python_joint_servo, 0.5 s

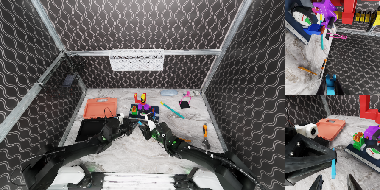R joints 45 74 31 25 -3 16, 272 -18 179, 62 72 -32, 65 -70 -29, 38. L joints -42 78 33 28 7 -93, 296 19 182, 63 -71 -30, 26 -17 95, 13. Camera -82 -44 870, 66 4 -75, 3 -100 -3
right.servo_j([0.793, 1.288, 0.533, 0.432, -0.060, 0.286])
right.gripper.move(0.038)
left.servo_j([-0.730, 1.357, 0.567, 0.495, 0.120, -1.614])
left.gripper.move(0.013)

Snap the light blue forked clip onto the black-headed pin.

right.servo_j([0.790, 1.305, 0.567, 0.447, -0.051, 0.305])
right.gripper.move(0.037)
left.servo_j([-0.730, 1.357, 0.569, 0.495, 0.120, -1.614])
left.gripper.move(0.000)
